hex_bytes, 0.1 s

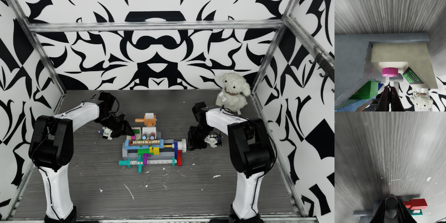R 109 818 468, -29 96 -5, 4 -4 -100, 16. L -168 786 521, 64 77 0, 0 0 100, 0. Camera 861, 0 77 64, 100 0 0

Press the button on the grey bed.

7FD83B7FD800800800E07800800800800800800FFF
